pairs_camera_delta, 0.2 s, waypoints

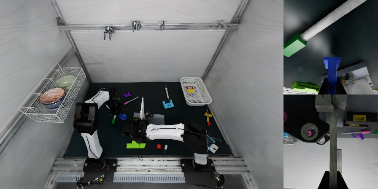R 2 173 806, 9 -34 93, -100 -4 9, 8. L -169 155 900, 34 68 65, 58 -70 43, 12. Camera 862, -1 -65 -76

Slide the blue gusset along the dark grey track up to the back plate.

R: position x=+0 y=-1 z=+3 rotation rx=+0.8 ry=-0.4 rz=+1.2 grip=-8 | L: position x=+23 y=+3 z=-6 rotation rx=-6.2 ry=-8.2 rz=-18.7 grip=-12
